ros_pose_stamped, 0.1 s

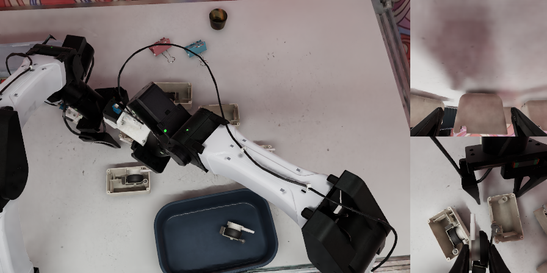R 296 95 115, 21 49 -85, 90 -44 -3, 21. L 369 157 33, -18 -52 -83, 96 -29 -2, 77. Camera 10 -15 878, 38 -2 -93, 1 -100 2
right_pose: {position: {x: 0.2965, y: 0.0945, z: 0.1153}, orientation: {x: -0.817, y: -0.507, z: -0.227, w: 0.157}}
right_gripper: {position: 0.0210}
left_pose: {position: {x: 0.3688, y: 0.1568, z: 0.0331}, orientation: {x: 0.766, y: 0.574, z: -0.239, w: 0.163}}
left_gripper: {position: 0.0773}

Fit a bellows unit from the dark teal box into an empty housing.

right_pose: {position: {x: 0.3354, y: 0.1001, z: 0.0999}, orientation: {x: -0.782, y: -0.560, z: -0.221, w: 0.160}}
right_gripper: {position: 0.0111}
left_pose: {position: {x: 0.3721, y: 0.1521, z: 0.0378}, orientation: {x: 0.767, y: 0.567, z: -0.244, w: 0.176}}
left_gripper: {position: 0.0780}
